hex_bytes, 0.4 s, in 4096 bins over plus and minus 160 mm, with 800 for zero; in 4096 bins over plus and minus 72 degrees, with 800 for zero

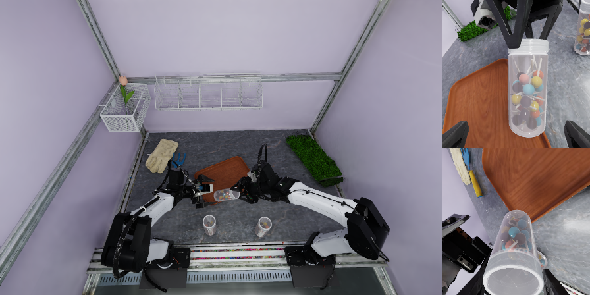R 67 758 364, -73 66 17, 59 74 -33, 56. L -41 775 377, 89 40 21, 7 33 -94, 94. Camera 894, 0 77 64, 100 0 0

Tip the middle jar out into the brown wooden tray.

8008008008008008008B97D190FA517C68147EA000
